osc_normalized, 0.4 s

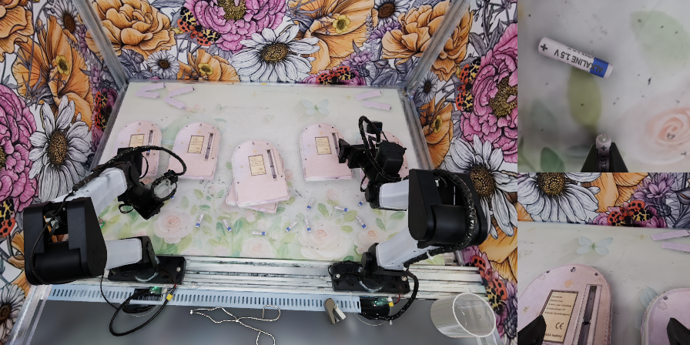R 388 -288 115, 94 19 -30, 18 -98 -5, 93. L 173 321 23, 8 -7 -99, -64 -77 1, 9. Camera -167 -12 842, 51 2 -86, 4 -100 0

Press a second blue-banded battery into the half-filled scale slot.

[0.000, 0.000, 0.000, 0.000, 0.000, 0.000, -1.00, 0.202, 0.052, 0.262, -0.029, -0.116, 0.229, 1.00]
